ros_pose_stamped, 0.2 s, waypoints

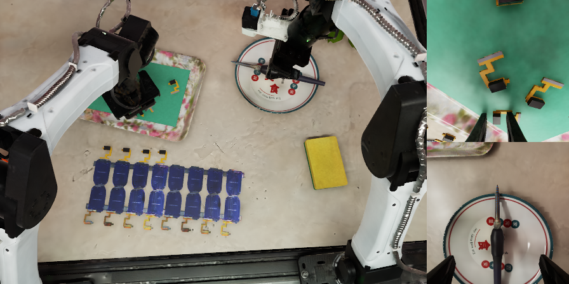R 452 -211 95, 10 32 -94, 93 -36 -2, 92. L 387 97 21, -2 0 -100, 47 -88 -1, 25. Camera 92 -29 750, 27 -4 -96, -11 -99 2
right_pose: {position: {x: 0.4522, y: -0.2115, z: 0.0954}, orientation: {x: -0.813, y: -0.557, z: -0.134, w: 0.105}}
right_gripper: {position: 0.0922}
left_pose: {position: {x: 0.3872, y: 0.0970, z: 0.0214}, orientation: {x: -0.971, y: -0.240, z: 0.008, w: 0.003}}
left_gripper: {position: 0.0250}

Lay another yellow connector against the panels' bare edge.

right_pose: {position: {x: 0.4523, y: -0.2113, z: 0.0955}, orientation: {x: -0.813, y: -0.557, z: -0.134, w: 0.105}}
left_pose: {position: {x: 0.3855, y: 0.0948, z: 0.0223}, orientation: {x: -0.971, y: -0.237, z: 0.009, w: 0.002}}
left_gripper: {position: 0.0256}
